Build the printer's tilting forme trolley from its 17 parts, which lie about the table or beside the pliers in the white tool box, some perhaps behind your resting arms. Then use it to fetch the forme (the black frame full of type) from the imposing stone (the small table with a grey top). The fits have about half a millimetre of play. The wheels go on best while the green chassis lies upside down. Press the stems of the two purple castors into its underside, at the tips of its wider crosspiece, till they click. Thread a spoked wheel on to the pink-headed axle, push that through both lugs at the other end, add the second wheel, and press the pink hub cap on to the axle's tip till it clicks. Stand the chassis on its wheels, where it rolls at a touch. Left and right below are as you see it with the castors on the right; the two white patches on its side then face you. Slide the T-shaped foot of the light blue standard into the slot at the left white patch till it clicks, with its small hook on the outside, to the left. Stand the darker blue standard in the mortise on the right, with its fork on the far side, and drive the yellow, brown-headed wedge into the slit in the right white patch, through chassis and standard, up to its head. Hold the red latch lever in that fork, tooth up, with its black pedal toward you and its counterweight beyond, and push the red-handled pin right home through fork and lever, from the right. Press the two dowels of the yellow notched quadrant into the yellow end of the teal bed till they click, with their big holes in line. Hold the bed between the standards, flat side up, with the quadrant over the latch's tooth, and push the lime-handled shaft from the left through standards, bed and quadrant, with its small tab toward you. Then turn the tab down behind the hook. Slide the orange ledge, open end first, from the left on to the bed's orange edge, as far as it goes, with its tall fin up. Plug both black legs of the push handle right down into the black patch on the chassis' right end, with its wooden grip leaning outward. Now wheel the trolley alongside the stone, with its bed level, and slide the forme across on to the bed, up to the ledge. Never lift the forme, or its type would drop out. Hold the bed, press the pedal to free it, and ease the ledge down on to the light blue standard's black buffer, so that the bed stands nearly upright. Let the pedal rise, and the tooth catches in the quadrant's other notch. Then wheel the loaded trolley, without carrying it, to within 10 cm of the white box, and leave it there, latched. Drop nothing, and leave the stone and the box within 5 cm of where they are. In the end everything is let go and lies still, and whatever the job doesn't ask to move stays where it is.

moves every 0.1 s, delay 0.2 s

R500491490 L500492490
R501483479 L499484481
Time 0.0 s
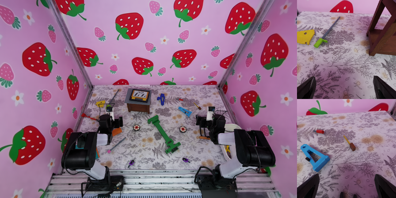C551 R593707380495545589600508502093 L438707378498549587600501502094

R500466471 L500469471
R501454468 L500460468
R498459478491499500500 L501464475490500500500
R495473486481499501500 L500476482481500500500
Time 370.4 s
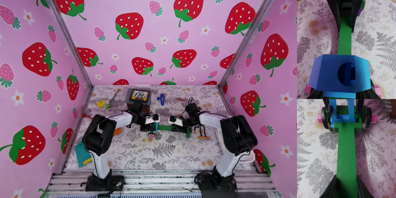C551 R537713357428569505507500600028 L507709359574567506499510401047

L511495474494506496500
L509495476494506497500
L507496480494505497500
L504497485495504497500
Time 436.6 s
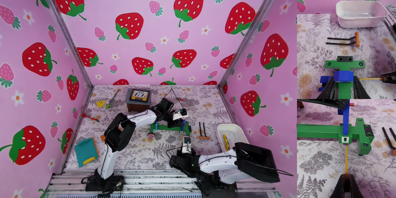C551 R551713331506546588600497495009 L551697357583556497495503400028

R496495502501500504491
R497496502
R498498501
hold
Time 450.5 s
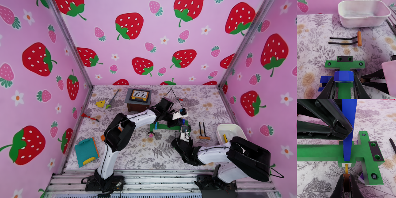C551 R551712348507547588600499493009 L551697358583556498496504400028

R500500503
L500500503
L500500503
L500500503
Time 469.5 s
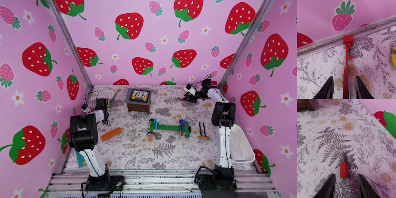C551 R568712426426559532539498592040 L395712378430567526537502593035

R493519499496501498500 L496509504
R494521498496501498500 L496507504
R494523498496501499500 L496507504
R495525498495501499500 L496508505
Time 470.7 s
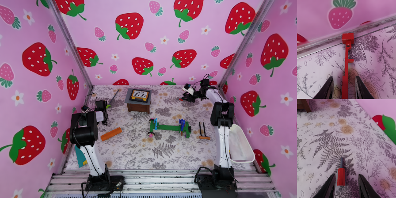C551 R566712428426558535539494592040 L392718380431567526537502593035

R497528494493501499500 L499501502
R498520495495500499500
R499509498
hold
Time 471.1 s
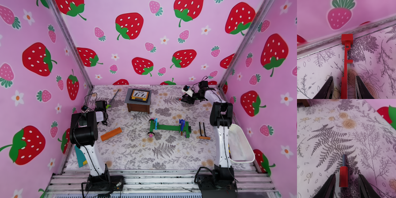C551 R565718427427560532539499592040 L392718380431567527537501593035

R501496500
R500495500
R500496500
R501496500
R500496501
R500496501
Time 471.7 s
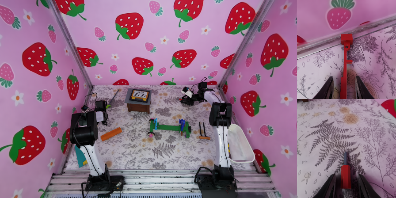C551 R565721427427561531539500592040 L392718381431567527538501593035

R500495501
R501495502
R500496502
R500496502
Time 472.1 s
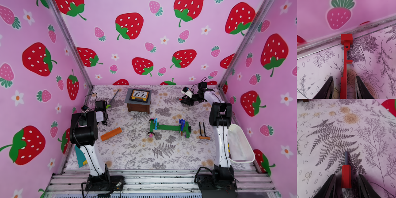C551 R565721426427561531539501592040 L392718381431567527538501593035

R500498501
hold
hold
R500499500500500500460 L500500499500500499466
R500499500500500500460 L499500499500500499466
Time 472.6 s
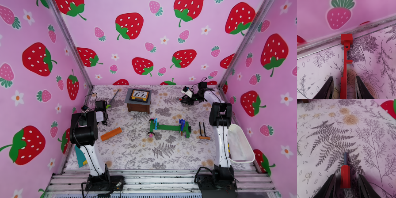C551 R565720427427561531539500592040 L392718381431567527538501593035

R501499500500500500483 L500500500500500499487
R500499500500500500487 L501500500500500499493
R500499500500500500487 L501500500500500500493
R501499501501500500487 L501500500500500500493
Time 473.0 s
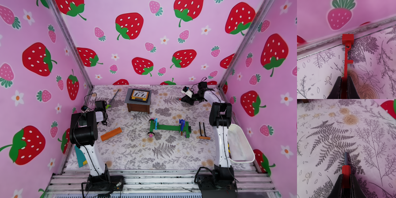C551 R565720427427561531539500592014 L392718381431567527537501593009

R500495500 L501489500
R500491500 L501477500
R500486500 L509466499501502500493
R500481500 L517456499504503502493
R502478499 L523449500508504504493
R504477497 L528448499510505505493
R505476495501499500490 L528452493509504506493
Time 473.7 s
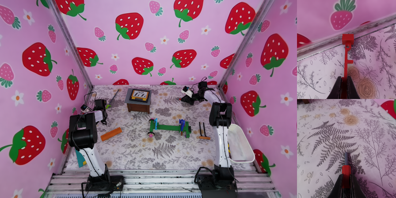C551 R565719426427561530539501592014 L394713379432568527539502592009

R507476491502498500490 L525455487509503506493
R507478488502497500490 L524455485509502507493
R508479486502496500490 L523454484510502507493
R507484488 L514464489509500506493
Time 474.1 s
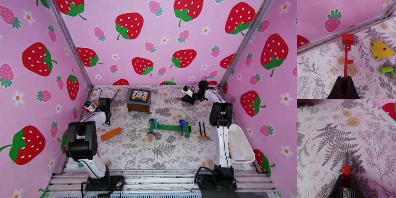C551 R565716425427562529538501593013 L405701378434565538548497588009

R506488485500497501490 L513465486510500506493
R505490482499497501490 L515466482510500506493
R505488480499496502490 L520461478511501506493
R504486485501497502490 L515465486511500505493
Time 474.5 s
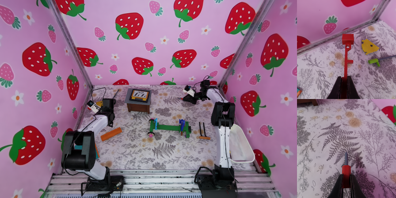C551 R568714421427563527535501594013 L413692373435561546553493585009

R504485486501497502490 L515466486512501504493
R503486483501497503490 L518470482512502503493
R503486481501496503490 L524468478513504503493
R504486479500496503490 L532467484515507500493
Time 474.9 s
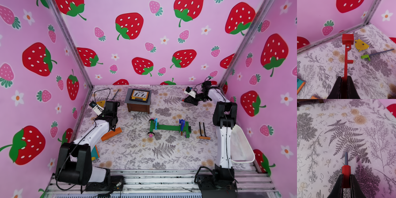C551 R569713419427564525533500594013 L420685369437556553557488581009

R505484479501496503490 L534470489515507498493
R504485480501496503490 L532477492514507497493
R503485479500496503490 L534482496512507496493
R503486479500496504490 L535484499512507494493
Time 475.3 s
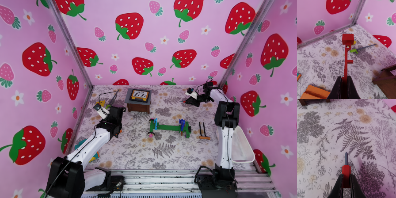C551 R571712414426564523530501595013 L433679365445551566567479571009

R502487478500496504490 L536483503513508493493
R502487477500496504490 L538482503513508491493
R502487477500496504490 L541482503513509489493
R502486478500497504490 L543481503513510488493
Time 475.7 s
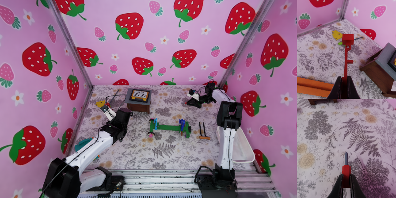C551 R572710409425563520527501596013 L446678364456550575574473561009

R502486477500497504490 L545481501513510487493
R502487477500497504490 L546482499512511487493
R501487477500497504490 L546483498511511486493
R501487477500497504490 L546484496509511486493
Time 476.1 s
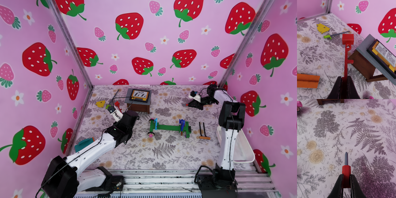C551 R574709404424563518524501597013 L461676363472548583579462548009

R500487477499497504490 L546484494509511485493
R500487477499497505490 L547485492508512485493
R500487476499497505490 L547484490508512485493
R500488475499497505490 L546485488507512485493
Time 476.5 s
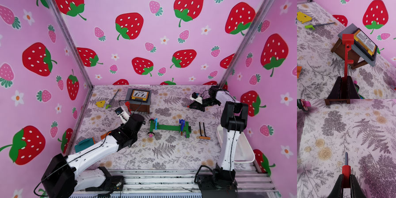C551 R575707399423562516521500598013 L476674360490546588580452535009

R500488475499497505490 L546485486506512485493
R499488481499498505490 L532486492505508488493
R499489481499498505490 L532486490505508487493
R498489479499498505490 L535485487505508487493
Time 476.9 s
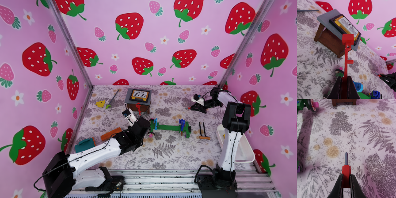C551 R575706394422561514518500598013 L488674356505545589580444524009

R499489476499498505490 L542484482505511485493
R499488480499499504490 L532485486504508487493
R499488481499499505490 L531484488504507486493
R498488479499498505490 L535485487503507484493
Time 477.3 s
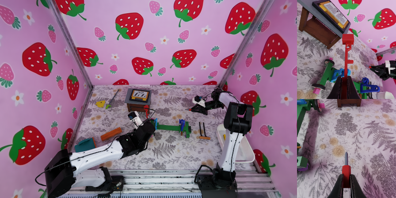C551 R576705390421560513516500599013 L498673351518544588578439515009

R498489476498498505490 L543485484503510483493
R498489474498498505490 L549487486503509479493
R497488474498498506490 L550487493503507477493
R497488474498498506490 L548487497503505475493
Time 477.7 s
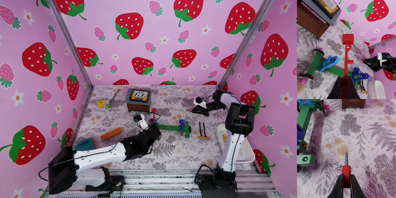C551 R576704386420559512514500599013 L510674345531542585572431508009

R497488474498498506490 L547488503504504473493
R497488473498498506490 L548487507504502470493
R497488474498499506490 L543486508505501471493
R496488473499499506490 L542488509504501469493
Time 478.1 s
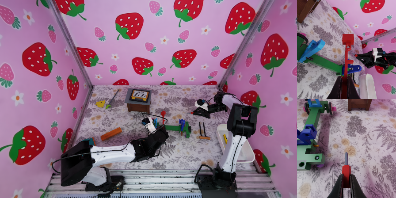C551 R577702381419557510511499599013 L523679345540538583562422506009

R496488472499499506490 L542486511505501466493
R496489475498499506490 L536482511505501469493
R496488474498499506490 L533482510505501469493
R496488471498498507490 L531477509506501468493
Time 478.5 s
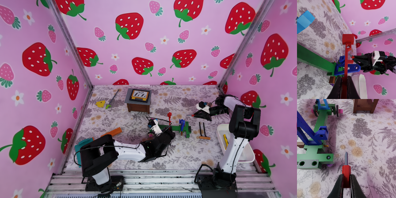C551 R577701376418556509510499599013 L532687347545533583551414507009

R493489468498498507490 L529478508506501468493
R492489468498499508490 L525482507505501471493
R488492474498499507490 L521482505505502472493
R485495481498500506490 L519481505505502472493
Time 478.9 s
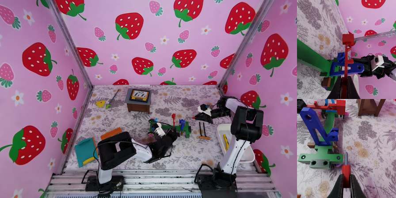C551 R576700370416554508508498600013 L539693349551525582536407507009

R484498488498500505490 L518482503505502473493
R486500493498501504490 L517483502505501474493
R487500495498501504490 L514479501505501477493
R489499495497502504490 L515476500505501481493
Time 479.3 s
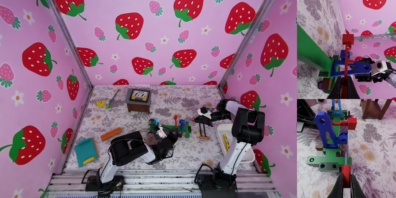C551 R574700365415552507506497600013 L543699350554518582522403507009

R491498495497502504490 L514474500505501484493
R491497494497502504490 L516475500505500487493
R491497494497502504490 L515479498505501489493
R491497493496501504490 L514483497504501491493
